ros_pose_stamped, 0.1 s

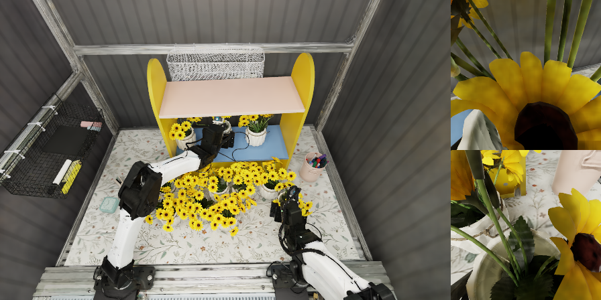R 248 -301 58, 81 -17 -57, -21 -98 -1, 92. L 549 -38 183, 91 -22 -35, -23 -97 0, 88. Camera -123 -58 879, 63 0 -78, -1 -100 -2
right_pose: {position: {x: 0.2482, y: -0.3014, z: 0.0578}, orientation: {x: 0.880, y: -0.093, z: 0.463, w: 0.045}}
right_gripper: {position: 0.0917}
left_pose: {position: {x: 0.5486, y: -0.0385, z: 0.1831}, orientation: {x: 0.817, y: -0.096, z: 0.565, w: 0.068}}
left_gripper: {position: 0.0881}

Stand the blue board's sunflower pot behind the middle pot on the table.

right_pose: {position: {x: 0.2367, y: -0.3017, z: 0.0605}, orientation: {x: 0.885, y: -0.091, z: 0.454, w: 0.049}}
right_gripper: {position: 0.0918}
left_pose: {position: {x: 0.5478, y: -0.0384, z: 0.1832}, orientation: {x: 0.819, y: -0.103, z: 0.560, w: 0.064}}
left_gripper: {position: 0.0722}
